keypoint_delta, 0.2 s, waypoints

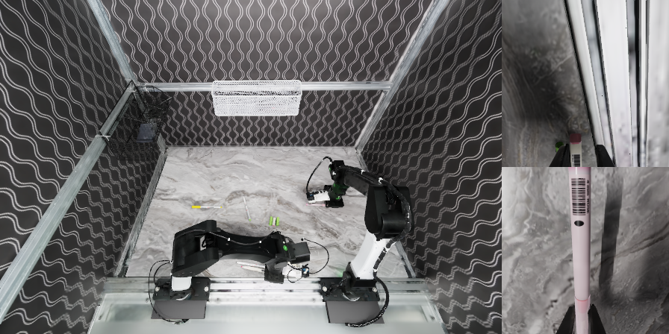R 349 859 475, -3 100 4, 2 -4 100, 10. L 81 855 187, 3 100 -4, -17 -3 -99, 24. Camera 899, 0 77 63, 100 1 0

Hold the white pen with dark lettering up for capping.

R502520497510498500509501480 L501508502492501513491498504
